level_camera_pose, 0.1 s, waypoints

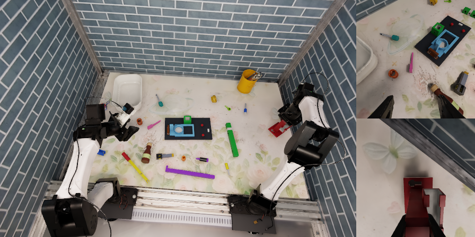R 563 807 468, 20 97 12, 55 -1 -84, 26. L -188 728 392, 53 67 52, 70 1 -72, 60. Camera 911, 2 86 51, 100 -2 0
R641702367520597512555499416026 L453682348553567552570501428060

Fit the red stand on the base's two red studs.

R625693365520597516564499423016 L453682348553567552569500428060
